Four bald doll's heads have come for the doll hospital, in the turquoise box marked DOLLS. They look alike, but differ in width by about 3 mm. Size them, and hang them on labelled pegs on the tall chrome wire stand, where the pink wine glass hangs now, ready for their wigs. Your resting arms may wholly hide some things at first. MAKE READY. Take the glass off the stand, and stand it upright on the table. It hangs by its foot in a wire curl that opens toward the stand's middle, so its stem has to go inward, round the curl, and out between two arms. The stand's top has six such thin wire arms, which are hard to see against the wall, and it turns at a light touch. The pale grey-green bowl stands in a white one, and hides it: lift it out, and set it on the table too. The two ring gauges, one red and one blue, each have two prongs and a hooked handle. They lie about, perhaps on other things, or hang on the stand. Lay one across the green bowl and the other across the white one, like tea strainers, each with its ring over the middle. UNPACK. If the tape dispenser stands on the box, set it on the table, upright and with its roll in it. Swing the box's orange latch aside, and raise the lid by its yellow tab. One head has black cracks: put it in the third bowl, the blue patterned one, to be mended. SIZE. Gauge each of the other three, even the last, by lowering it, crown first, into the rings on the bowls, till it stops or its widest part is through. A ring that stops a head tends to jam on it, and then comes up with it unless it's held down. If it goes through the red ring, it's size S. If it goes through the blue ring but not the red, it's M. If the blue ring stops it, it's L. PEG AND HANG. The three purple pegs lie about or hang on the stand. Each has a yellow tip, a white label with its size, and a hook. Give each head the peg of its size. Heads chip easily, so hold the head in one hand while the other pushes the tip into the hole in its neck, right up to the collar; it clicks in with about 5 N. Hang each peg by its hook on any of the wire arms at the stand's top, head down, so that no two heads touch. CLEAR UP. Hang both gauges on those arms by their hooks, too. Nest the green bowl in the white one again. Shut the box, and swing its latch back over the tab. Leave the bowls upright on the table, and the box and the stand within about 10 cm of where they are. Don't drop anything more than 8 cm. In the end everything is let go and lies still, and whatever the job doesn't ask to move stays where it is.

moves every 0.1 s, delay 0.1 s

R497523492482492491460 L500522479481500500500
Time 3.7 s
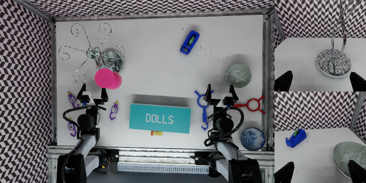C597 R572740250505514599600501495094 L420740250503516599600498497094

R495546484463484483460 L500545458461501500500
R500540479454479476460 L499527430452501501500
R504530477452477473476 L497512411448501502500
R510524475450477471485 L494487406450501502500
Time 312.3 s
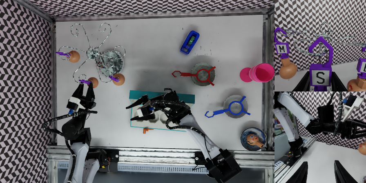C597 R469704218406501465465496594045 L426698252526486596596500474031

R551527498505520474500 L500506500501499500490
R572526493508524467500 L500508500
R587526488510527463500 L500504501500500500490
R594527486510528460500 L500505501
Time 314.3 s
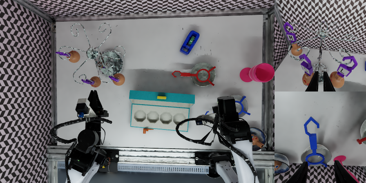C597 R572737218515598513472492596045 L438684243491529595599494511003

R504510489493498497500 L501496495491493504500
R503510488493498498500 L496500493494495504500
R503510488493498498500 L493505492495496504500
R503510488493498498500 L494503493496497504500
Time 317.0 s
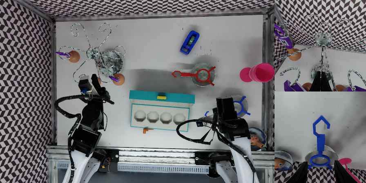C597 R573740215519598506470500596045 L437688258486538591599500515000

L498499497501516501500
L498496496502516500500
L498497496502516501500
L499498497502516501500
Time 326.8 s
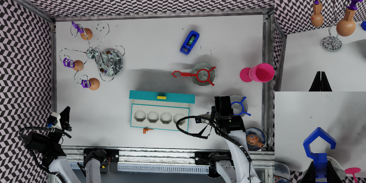C597 R575751215519598504476501597018 L396721223531535588594500467000

R469420523531513522490
R463411531539514527490
R458409532541514530490
R454408533541513532490
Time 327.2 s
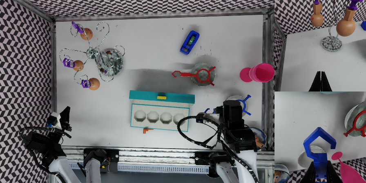C597 R568729222503595531490469595018 L396721223531535588594500467000

R442411532536508537490
R433413532532504542490
R421419531523497547490
R413423529518491551490
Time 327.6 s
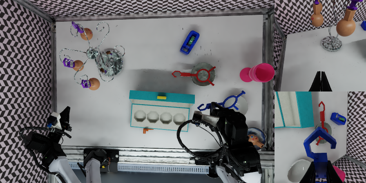C597 R553708229479579557512444582018 L396721223531535588594500467000

R409424529514487552490
R407426528512484553490
R408422525512482554490
R410416522513482555490
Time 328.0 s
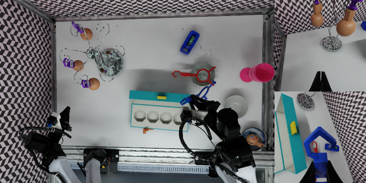C597 R528696237444559558530450581018 L396721223531535588594500467000

R413412518514482555490
R416413515514482555490
R418428512510483552490
R421440510506485549490
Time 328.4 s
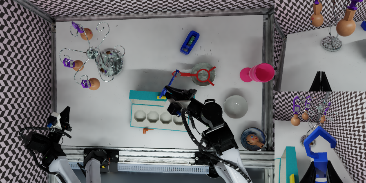C597 R502683245417525551541464584018 L396721223531535588594500467000

R424468501499487540490
R427490493493489531490
R435508484489491521490
R441520480487493514490
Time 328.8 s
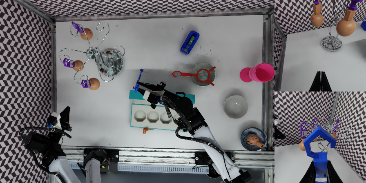C597 R476688247408505538538487592018 L396721223531535588594500467000

R447517486490495510490
R450512493494497507490
R455495502499499507490
R458476508505500508490
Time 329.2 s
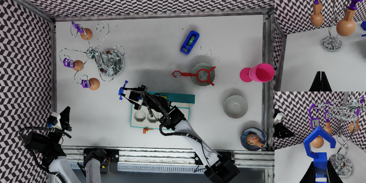C597 R459706243406512531532504595018 L396721223531535588594500467000

R465460507508500510490
R470457504509499511490
R480464499508499509490
R487471497506499508490
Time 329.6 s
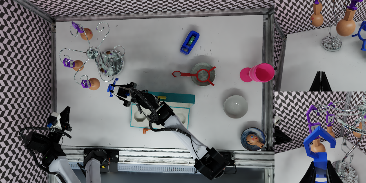C597 R449704246405509531531503595018 L396721223531535588594500467000

R493475496505500507490
R494474497505500507490
R494473497505500507490
R494473496505499507490
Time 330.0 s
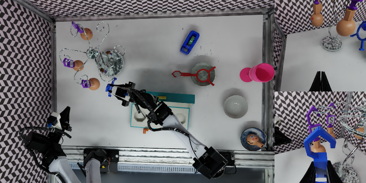C597 R447703246405509531531503595018 L396721223531535588594500467000

R495475496505499507490
R497480497505499506490
R499487499503500504490
R500492500502500502490
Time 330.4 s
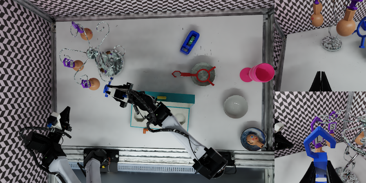C597 R446699245405503530530502595018 L396721223531535588594500467000

R500495500
R500498500
hold
hold
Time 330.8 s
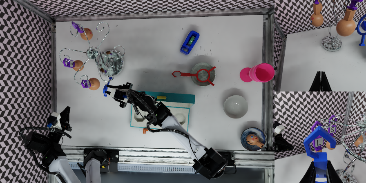C597 R446697245405501530530501595018 L396721223531535588594500467000

hold
R502500502
R503499504499499499490
R505497506500500499490
R506496509
R505501507
R505504506
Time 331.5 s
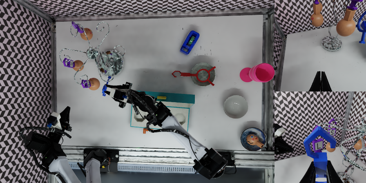C597 R446694245405499530530500595018 L396721223531535588594500467000

R505507505
R504508504
R504508504
R504507504
